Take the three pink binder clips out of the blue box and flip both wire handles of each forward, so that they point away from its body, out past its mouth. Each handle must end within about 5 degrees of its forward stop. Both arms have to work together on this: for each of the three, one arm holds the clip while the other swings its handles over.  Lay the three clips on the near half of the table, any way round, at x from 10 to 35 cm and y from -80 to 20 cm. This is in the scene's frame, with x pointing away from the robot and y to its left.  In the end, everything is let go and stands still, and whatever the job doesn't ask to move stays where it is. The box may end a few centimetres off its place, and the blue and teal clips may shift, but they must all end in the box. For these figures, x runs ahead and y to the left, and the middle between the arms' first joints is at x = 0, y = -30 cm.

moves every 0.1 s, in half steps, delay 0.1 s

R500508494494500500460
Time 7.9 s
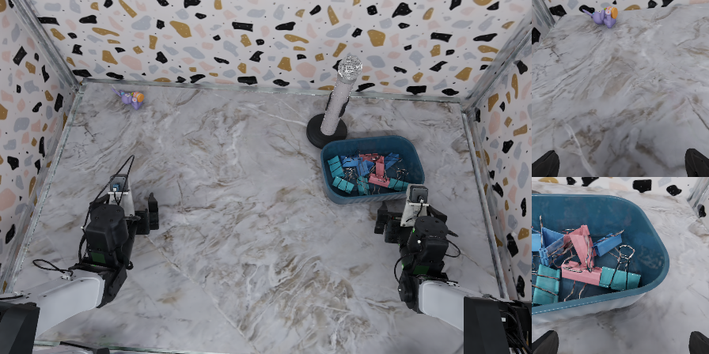C563 R586706337518545587598486487091 L427704341490545589599512506092

R499518488488500501460
R499506486488500501464
R499488488490500501484
R495466490490496499492
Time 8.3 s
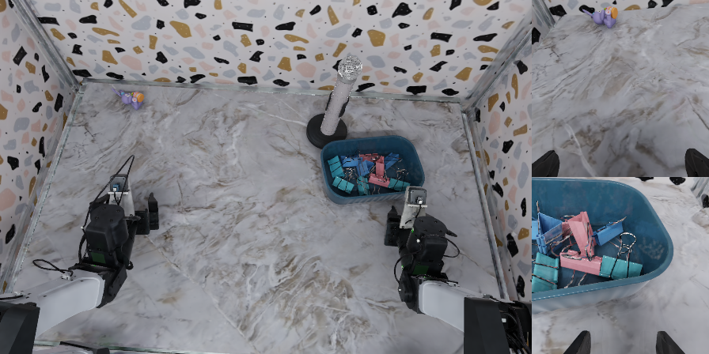C563 R585709335518550585598485487038 L427704341490545589599512506092

R491454493490492497500
R486464507475478490500
R481484515461466485500
R475502546441448480500
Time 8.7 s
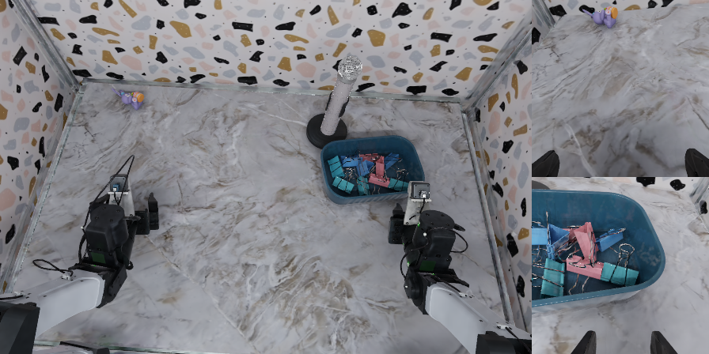C563 R585702336516553583598482492037 L427704341490545589599512506092

R474514568428436477500
R471526578419422481500
R468532564415412488500
R464530534416404498500
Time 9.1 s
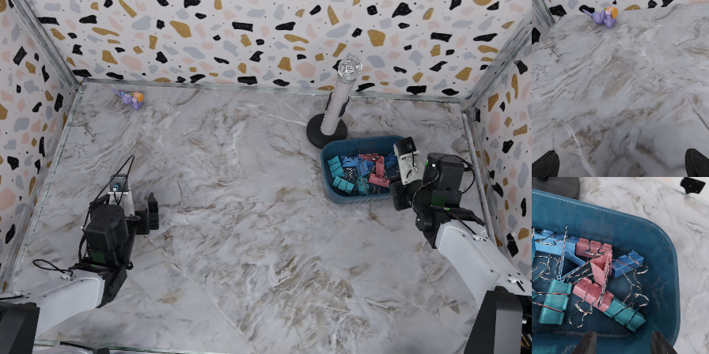C563 R583698357499575566591473532037 L427704341490545589599512506092

R459526511418400507500
R462522497431404517500
R465518492443410524500
R473526492460430525500
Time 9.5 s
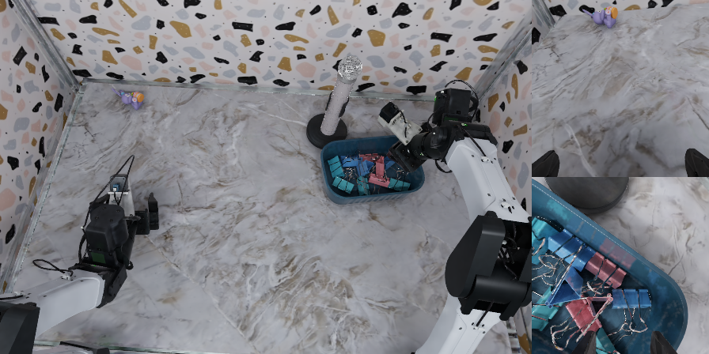C563 R581697370480589542571484569037 L427704341490545589599512506092

R480532495473446522500
R474542474475464520500
R469544460477476518500
R471534454479486513500
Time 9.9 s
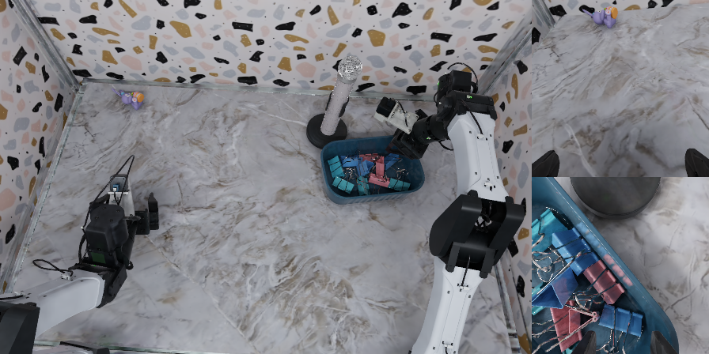C563 R581702375466590527553494585037 L427704341490545589599512506092

R478522463485492511500
R482512473489494511500
R485506479491496509500
R485500481493496509500
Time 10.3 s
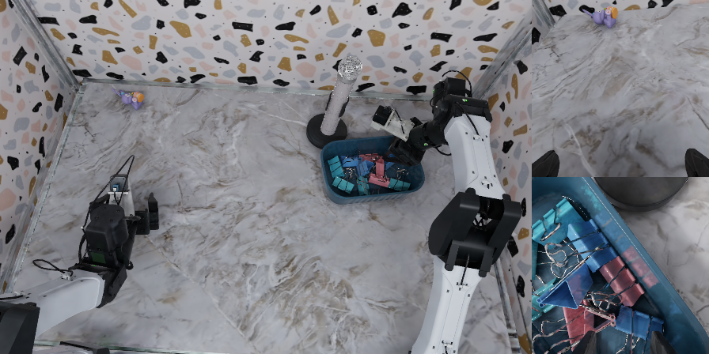C563 R580706372464591522550499587037 L427704341490545589599512506092

R485500481493496509500
R485500481493496509500
R485500481493496509500
R487500483493498509500
R491502487492498507500
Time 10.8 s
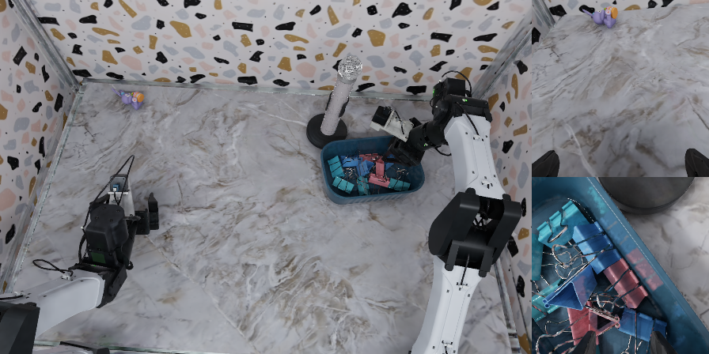C563 R579706372462590521549501587037 L427704341490545589599512506092

R495502490494500502500
R498502496
hold
R502502504
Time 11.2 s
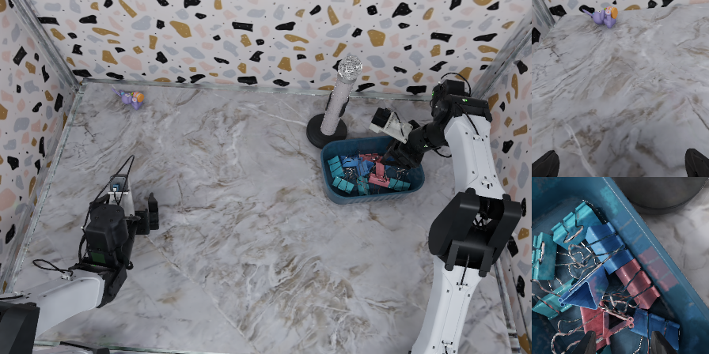C563 R578706370460590518548505587037 L427704341490545589599512506092

R502502506
R502502506
R502502504
R502502502
hold
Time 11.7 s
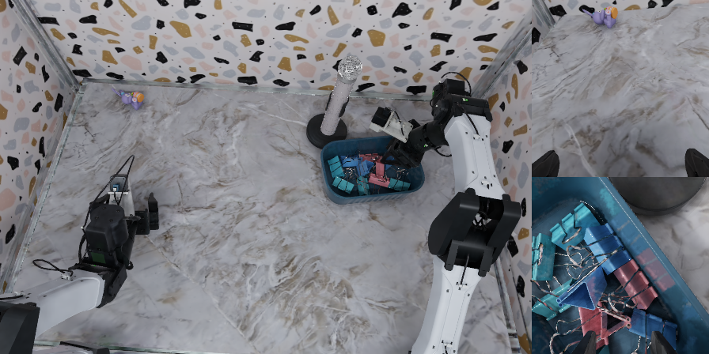C563 R578705370460590518549504587037 L427704341490545589599512506092

hold
hold
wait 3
R500506496502500500500
R499514490504502500500
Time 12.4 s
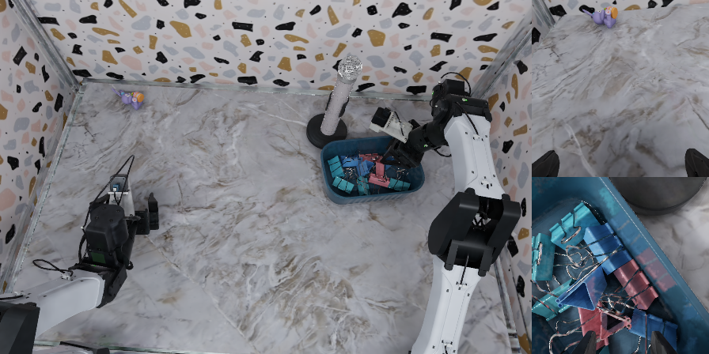C563 R578706370460590518549504587037 L427704341490545589599512506092

R495520488
R492502497506500500500
R495472516514500497500
R495464518514500497500
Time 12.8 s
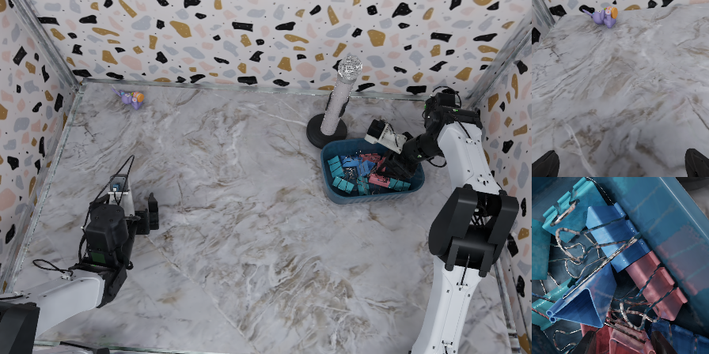C563 R577715367459590514549509587037 L427704341490545589599512506092

R493466514512500497500
R493466513510500497500
R493468511510500497494
R493468509508500497494
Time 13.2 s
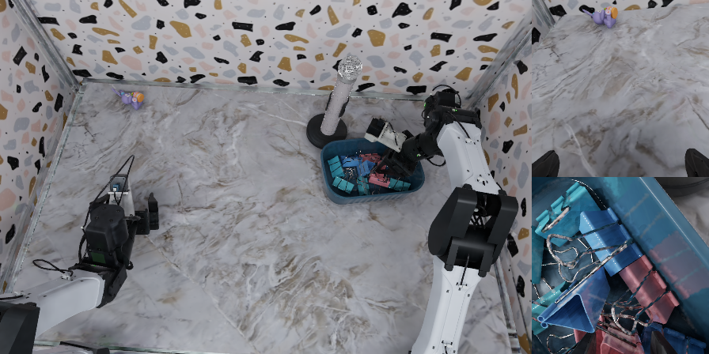C563 R577714368459590515549508587035 L427704341490545589599512506092

R494470506508500497488
R494468506508498497488
R494468506508498497488
R494468506508498497488
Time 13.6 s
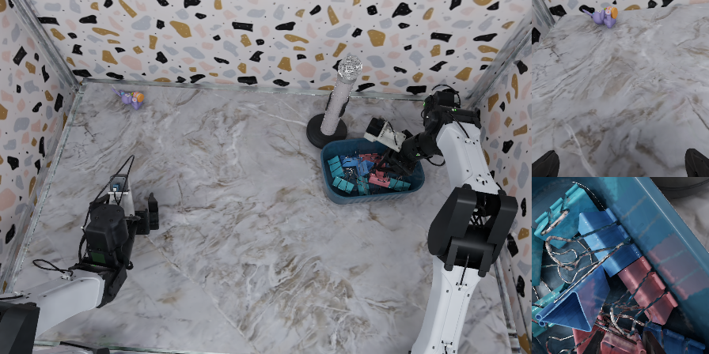C563 R577714369460590516549507587025 L427704341490545589599512506092

R494470504508498499494
R494470502506498500494
R496464494504498500494
R499462486500498502504
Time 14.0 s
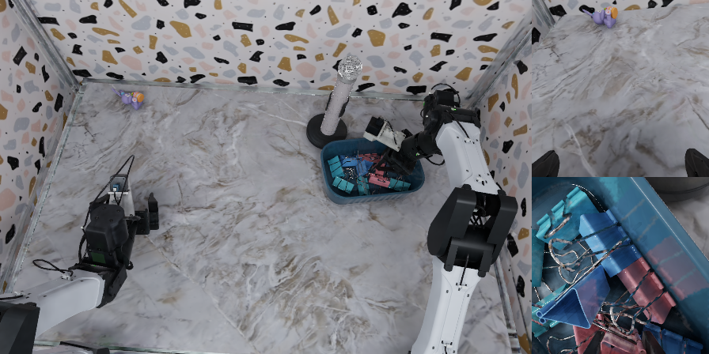C563 R577713369460590516549506587025 L427704341490545589599512506092

R504444476
R508430469
R515402481504500502500
R518380495512500501500
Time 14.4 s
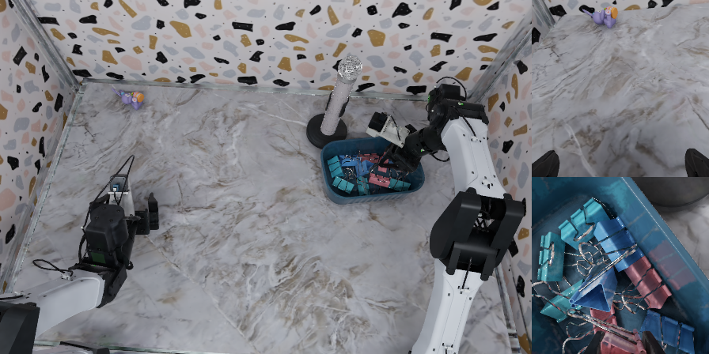C563 R576703367460590517549505587025 L427704341490545589599512506092

R520396503514500501500
R520426499510500501500
R513472489
R505498486494498504500
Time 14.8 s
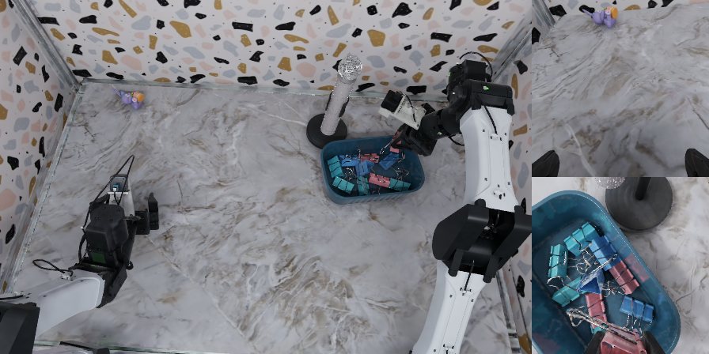C563 R578687370462589527549495587025 L427704341490545589599512506092

R503512488494498504500
R503516492494498504500
R506514496
R506514496
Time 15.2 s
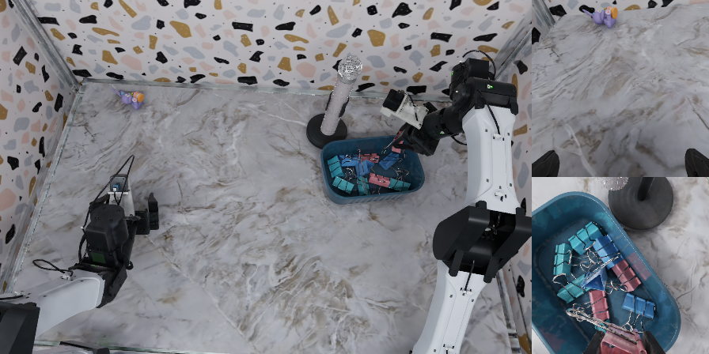C563 R578686369462589526549496587025 L427704341490545589599512506092

R504514498
R502516500
R500516500
R498516500
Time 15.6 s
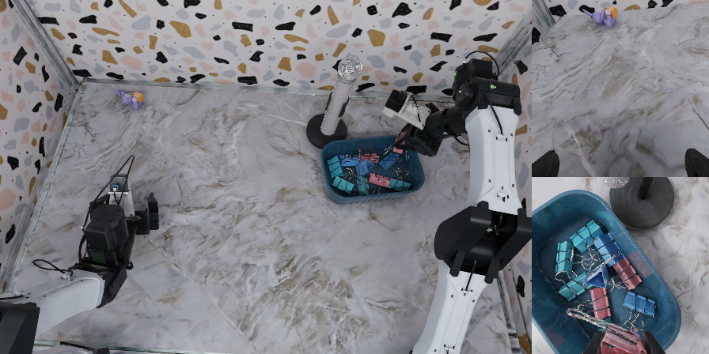C563 R579686368461588526549496587025 L427704341490545589599512506092

R498516500
R500516500
R500512500
R500506500
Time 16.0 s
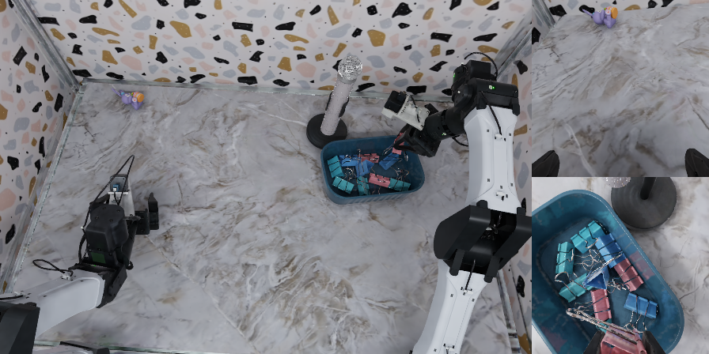C563 R579687368460588525548498588025 L427704341490545589599512506092

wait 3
R498498504498510504500 L508496503502506504500
R495494508499518508500 L516490505503512508500
R476482498491534517500 L549472517509526511500
R459464487485546523500 L582454525515540517500
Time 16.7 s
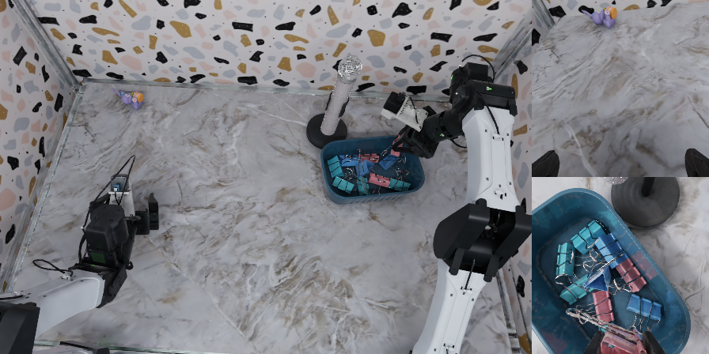C563 R579690368459588523552502586025 L427704341490545589599514504092

R432430466480558529500 L623428534525554518500
R411396454480566533500 L643408541531560520500
R392384445474570538500 L651402534535560520500
R388388441471572540500 L650408522535558520500
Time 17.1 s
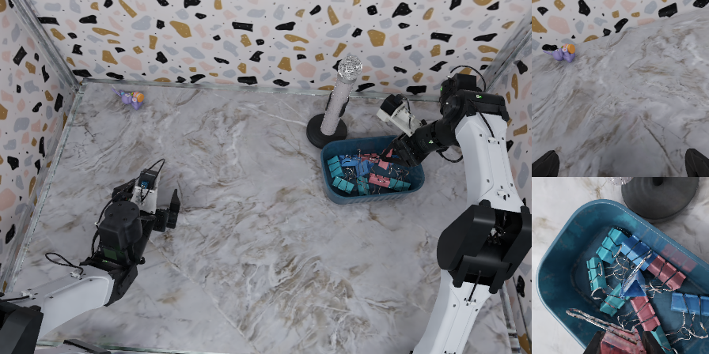C563 R568687359452586519573527563025 L448694346514535593594524477092

R396402445463574541500 L633420509533552516460
R400416444457574541500 L619430504531546514460
R404418448452572539500 L602434499529540512472
R406418450450570539500 L594434496529536512492
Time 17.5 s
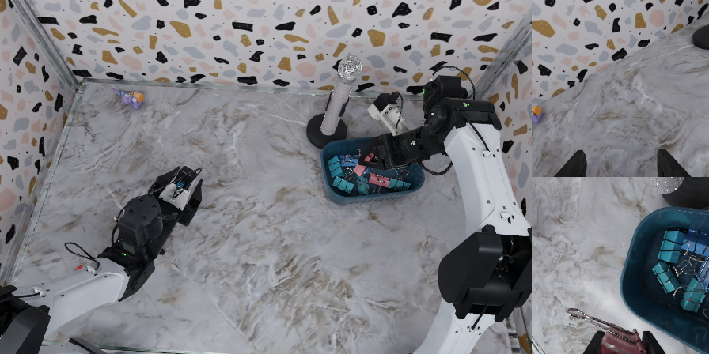C563 R552678349444581516581551527025 L467686346534526590584535458049

R409416454448568539500 L599430487533538512500
R413418454446568538500 L607426481537542514500
R417422457442564536500 L624420468543548513500
R419424461442562534500 L635410457547550513500
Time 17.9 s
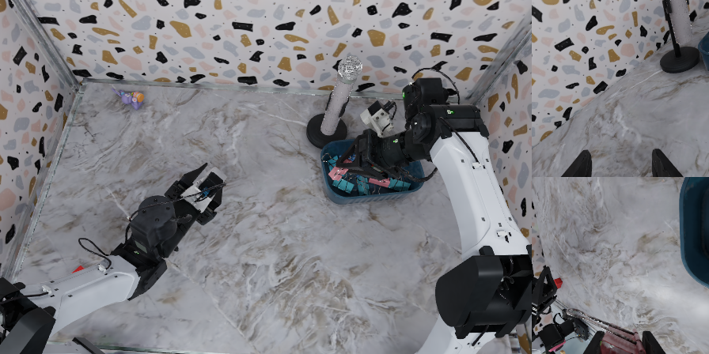C563 R538670342435575512574566485025 L482678343551517585571547448045

R426426465446554532500 L641406445549552509500
R432428468450548527500 L640406435549552507500
R444432474461538523500 L620416436544544503500
R455434479473528518500 L606426439538538501500
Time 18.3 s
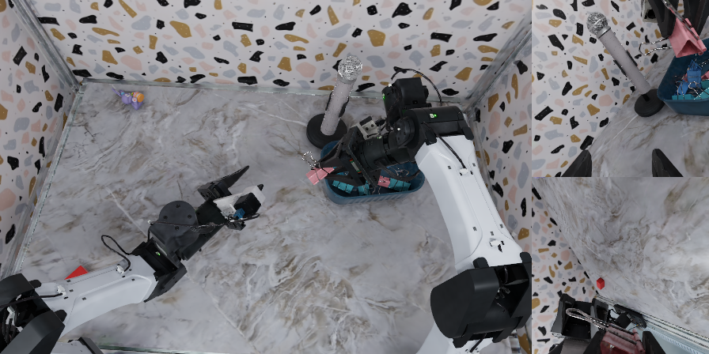C563 R529666337429570507559565452025 L501668335569505572556560443045

R471438486489520513500 L571444459528526500500
R481442489501512508500 L544458475520516499500
R489448493506508506500 L521472491512508497500
R492452495510504503500 L514480495508504497500
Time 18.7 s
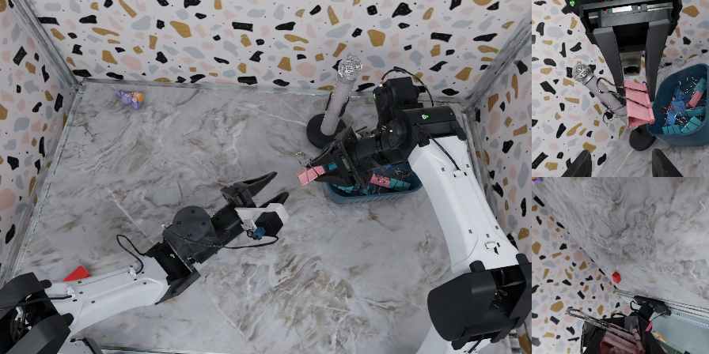C563 R525664336427568505551560438025 L511662328578498563548567443045

R494454494512502503500 L514482497506504498500
R494454496514500503500 L512482497506504498500
R494458496514500503500 L512482497506504496500
R496470500512500501500 L512482497506504496500
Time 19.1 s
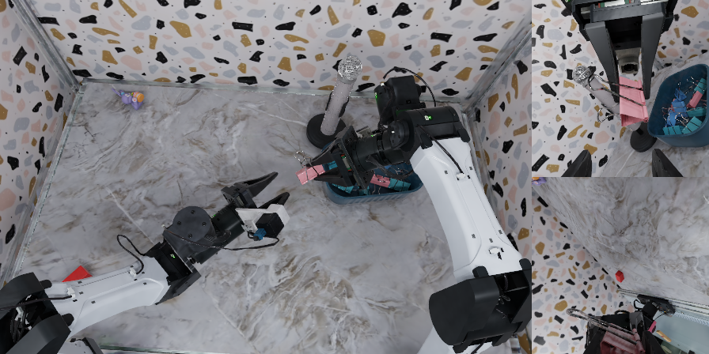C563 R524661335426567507549561438025 L511661328578498563547568444045

R498488502506500500500 L510484497504504496500
R500502504 L506488498
R500508504 L502494498
R500510504
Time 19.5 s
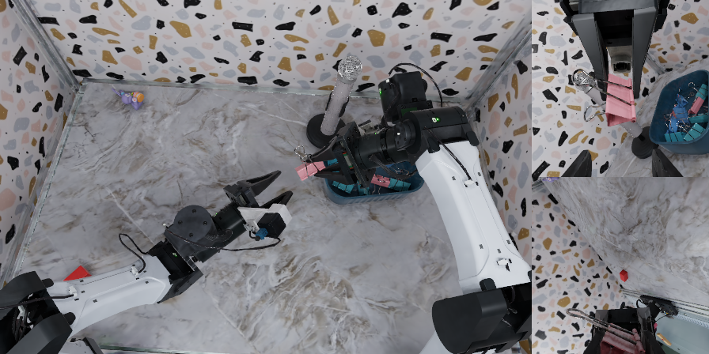C563 R524657335425566510549564441025 L513660328579495561547568444045

R500510504
R500510504
R500510504
R502510502
R502510502
R502510502
R502508504
R500508502 L512496497500502500500
R500508502 L522488495502504498500
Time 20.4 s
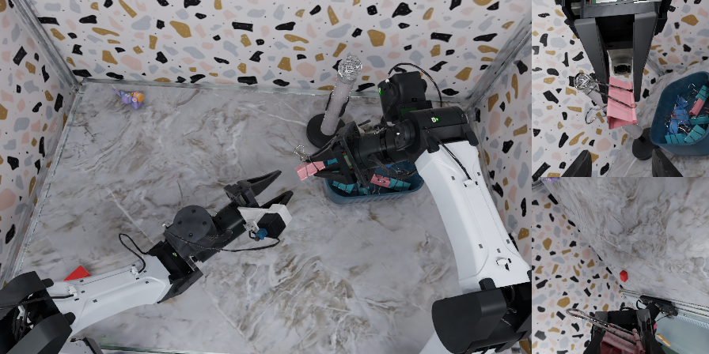C563 R524658335426566510549564441025 L513659328579495561547568444045

L528488502
L529490514
L521496521
L517500521
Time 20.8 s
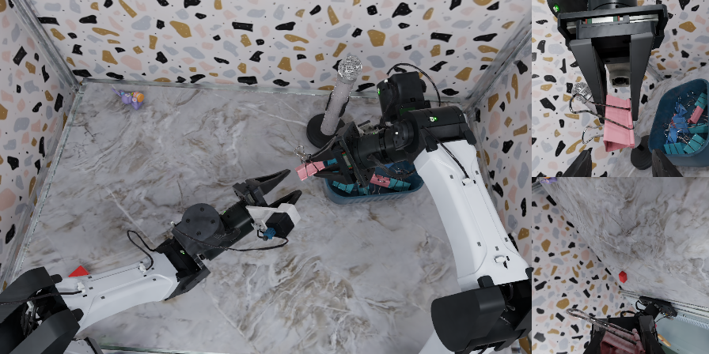C563 R524658335426566510549563440025 L517658328580493559547568444045

L513502517
L509500513
L507498512
L505498510
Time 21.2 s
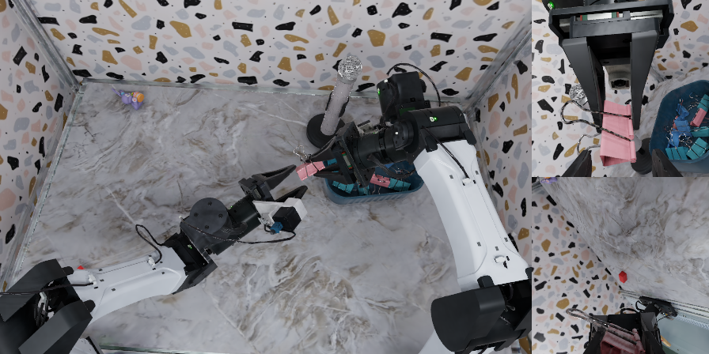C563 R524658335426566510549564441025 L520658330580493559547568444045

L505498508
L502502506
L500502504
L500502504
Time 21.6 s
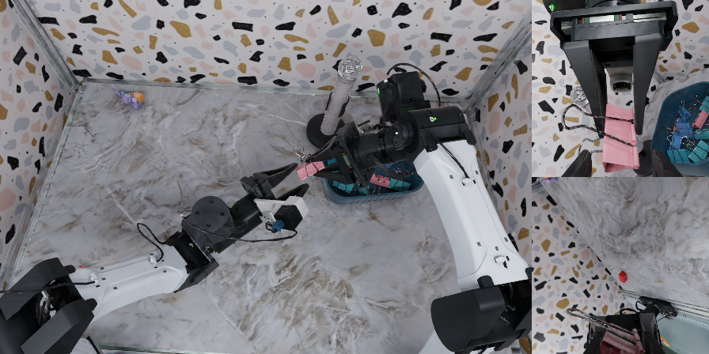C563 R524658335426566510549564441025 L520657331580492559547568444045

L500502504
L500504504
L500504504
L498506504
L498504502
hold
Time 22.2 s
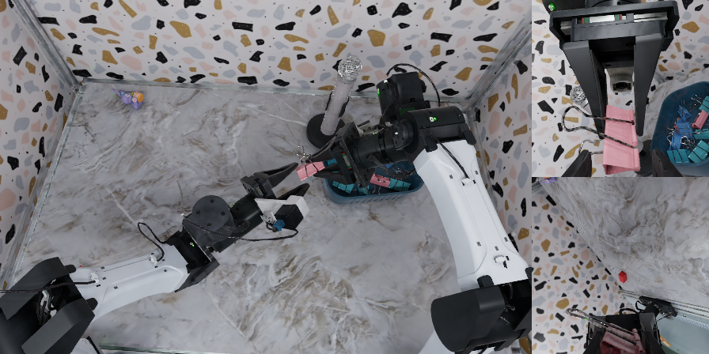C563 R524658335426567509549563440025 L520657331580493559547568444045

hold
hold
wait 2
L498498502500500500494
L498498502500500500494
